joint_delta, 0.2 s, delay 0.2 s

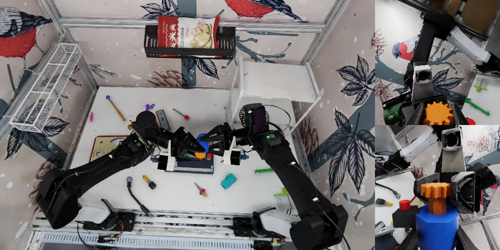R joints 19 72 66 -35 -80 -102, 202 -64 334, -20 97 -12, 46 20 87, 42. L joints -41 81 58 32 75 57, 158 -46 354, -42 -91 3, -40 15 -90, 32. Camera -108 -19 932, 54 2 -84, 4 -100 0

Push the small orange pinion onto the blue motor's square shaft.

R502506509491496487458 L495489495485479497468
